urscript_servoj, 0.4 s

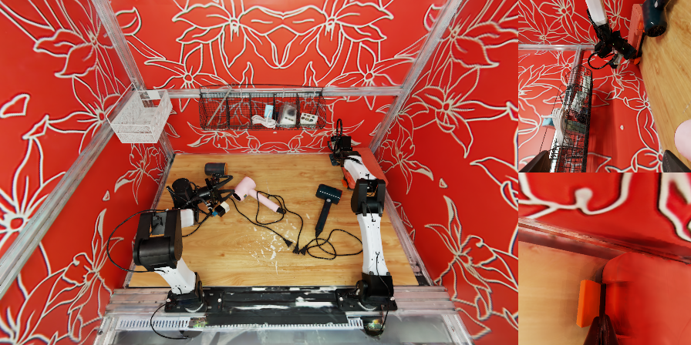R joints -2 156 139 -29 11 -19, 677 -368 45, 68 -24 -69, 6 -92 38, 0. L joints 6 96 38 58 72 89, 369 185 210, 42 -91 -1, -1 0 -100, 85. Camera -137 68 877, 65 0 -76, -1 -100 -1
servoj([-0.0363, 2.7287, 2.4345, -0.4984, 0.1939, -0.3377]) # right
rq_move(255) # right
servoj([0.1095, 1.6745, 0.6578, 1.0064, 1.2627, 1.5560]) # left
rq_move(31) # left

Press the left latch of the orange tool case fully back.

servoj([0.0505, 2.7381, 2.4444, -0.3775, 0.4694, -0.5354]) # right
